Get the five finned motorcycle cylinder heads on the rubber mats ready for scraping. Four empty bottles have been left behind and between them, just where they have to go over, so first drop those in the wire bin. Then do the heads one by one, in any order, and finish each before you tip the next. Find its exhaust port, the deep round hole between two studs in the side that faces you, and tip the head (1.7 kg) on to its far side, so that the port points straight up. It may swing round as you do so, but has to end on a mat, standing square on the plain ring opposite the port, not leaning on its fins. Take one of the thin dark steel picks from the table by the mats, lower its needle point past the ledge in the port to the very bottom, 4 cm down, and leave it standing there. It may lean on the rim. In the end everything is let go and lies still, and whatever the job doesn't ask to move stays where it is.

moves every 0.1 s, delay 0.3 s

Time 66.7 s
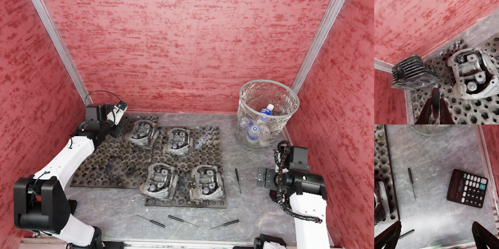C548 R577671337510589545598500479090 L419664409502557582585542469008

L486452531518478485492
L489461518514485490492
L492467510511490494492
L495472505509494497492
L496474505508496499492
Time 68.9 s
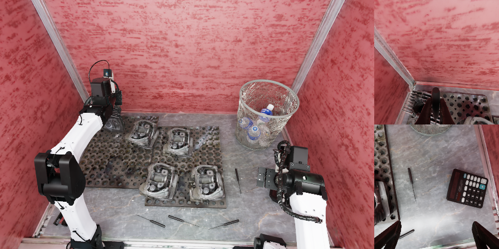C548 R577671337510589545598500479090 L410644434480535591597517515008

L487511513500504501492
L497513503499504501492
L499515501499504501492
L497522499498502501492
L495527497497501501492
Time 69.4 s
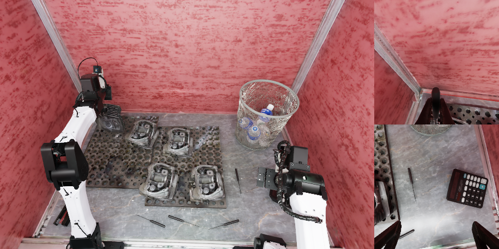C548 R577671337510589545598500479090 L396648446480533592597518515008

L493528495
L492525494
L491523493
L492520492
L492516492
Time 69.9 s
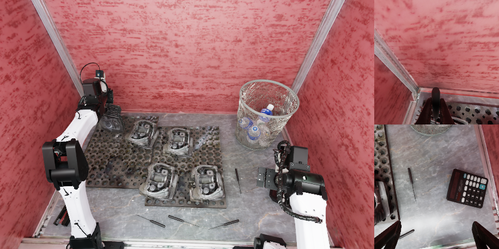C548 R577671337510589545598500479090 L396657446481535592597518514008

L493513492
L494506492503501501492
L494502493503501501492
L495497493
L496494494
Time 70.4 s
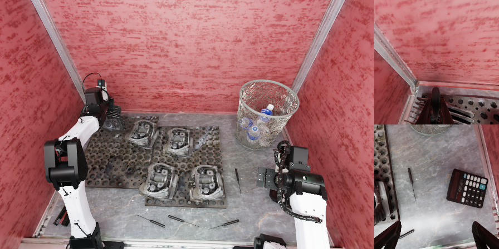C548 R577671337510589545598500479090 L394666445481537591597518513008

L496494493
L497494493
L496495493
L496496493
L497495494
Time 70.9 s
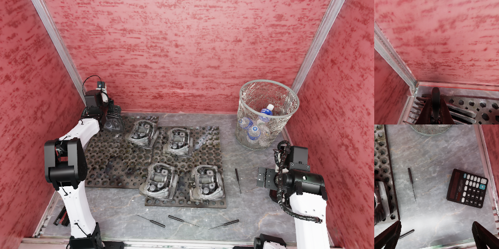C548 R577671337510589545598500479090 L394667445481535592597518513008

L498494496
L500496498
hold
L500502500
L500503500
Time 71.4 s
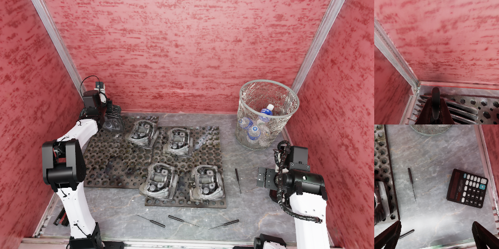C548 R577671337510589545598500479090 L393666443481534592597518513008

L500502500
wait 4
L500501500499500500540
L500502500499500500540
L500501500499500500540
L500501500499500500517
L500502500499500500510
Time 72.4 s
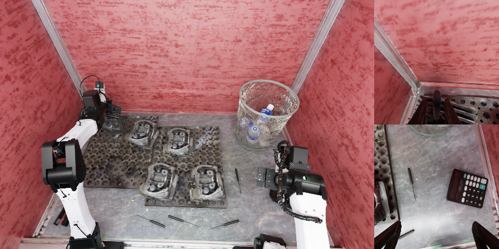C548 R577671337510589545598500479090 L393666443481534592597519513033

hold
hold
hold
hold
L502497494
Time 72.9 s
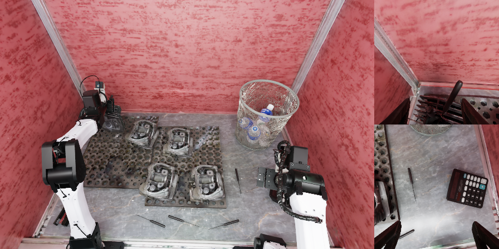C548 R577671337510589545598500479090 L393666443481534592597519513063

L503492487
L506485475
L509479465
L516481452498502499500
L522488444496504498500
L530506437490508495488
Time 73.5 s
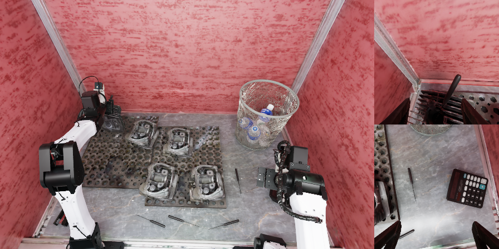C548 R577671337510589545598500479090 L394663437481536592597519513063

L539520435486511493488
L546540439482514492485
L550553443480515490491
L550567452478515490486
L550573459477515489490
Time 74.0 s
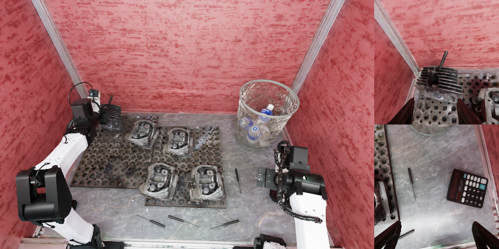C548 R577671337510589545598500479090 L400659414488541590598517506050

L545571473480513490489
L538566483483511491493
L529553494488509492494
L523548500490507493500
L516531502494504495500
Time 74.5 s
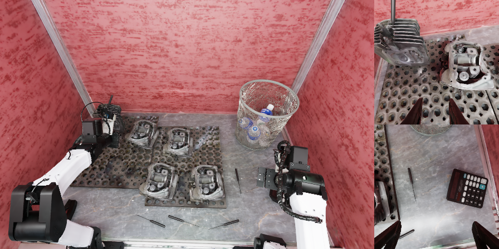C548 R577671337510589545598500479090 L417681396508563578599507485029

L512517502498502496500
L509509502499501497500
L507509501
L507510500
L507510500
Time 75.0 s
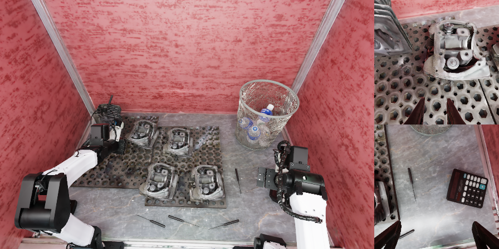C548 R577671337510589545598500479090 L422693395515569571598501478026

L506510499
L503508499
L501505499
hold
hold
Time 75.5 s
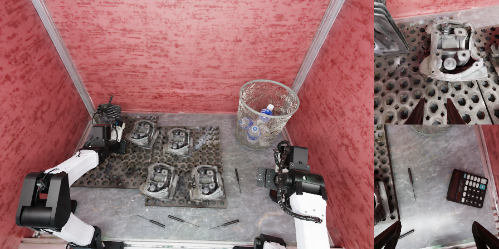C548 R577671337510589545598500479090 L424694395517569570597499478026

hold
hold
L501508502
L502516505
L503524509
L503528511
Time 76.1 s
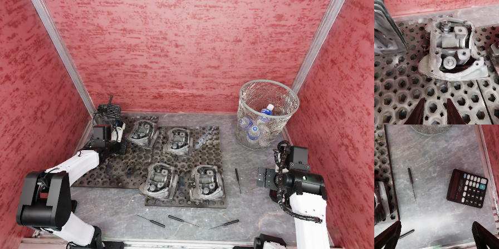C548 R577671337510589545598500479090 L424695395517570570598498478026

L502521512
L501513512503499501500
L500503511504499501500
L499497510504499501500
L499496510503498501500
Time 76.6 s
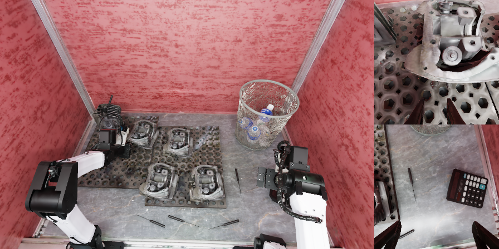C548 R577671337510589545598500479090 L426706397518572567597497477025

L499496511
L499496512
L498493513
L497489514503499501500
L498489512503499501500
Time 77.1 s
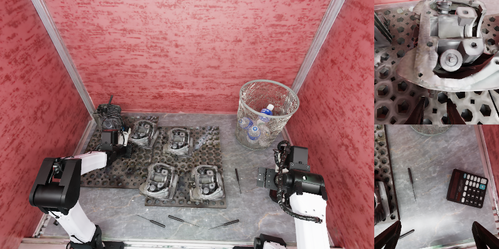C548 R577671337510589545598500479090 L427709399519571568597497477025

L497491510
L497492508
L497493508
L497492508502498502500
L497492508502498502500
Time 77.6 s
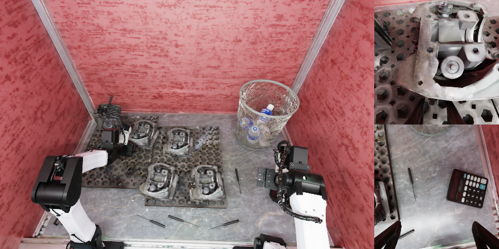C548 R577671337510589545598500479090 L427708401519571568597497477025

L497493506
L498497503
L498497503
L498497502
L499497502
L499497502
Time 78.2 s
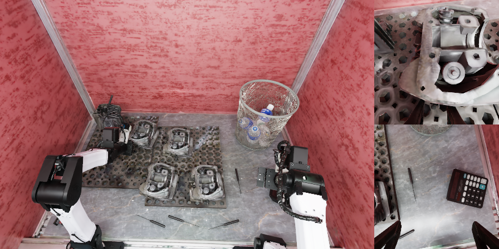C548 R577671337510589545598500479090 L427707402517570569597498478025

L500497502
L500497502
L500497502
L500497502
L500497502
L500497502
L499497502501500500474
L499497502501500500474
L499497501501500500490
L499497501501500500490
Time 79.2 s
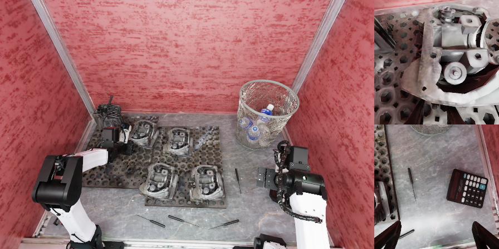C548 R577671337510589545598500479090 L427707402517570569598499478018

L499496501501500500490
L499496501
L501469514512501499490
L502443527522501498490
L503424532528502498490
L504405538533502498490
L504399539533502498490
L505392540534502498490
L505385539535501498490
L505378538536501497490
L503375534537501497490
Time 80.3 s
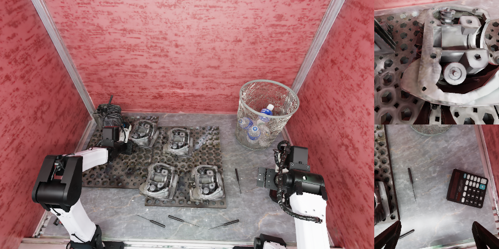C548 R577671337510589545598500479090 L427706403516571568597499478011

L502373530537501497490
L501378523535501497490
L500386518532501497490
L501392519528501498490
L501394521526501498490
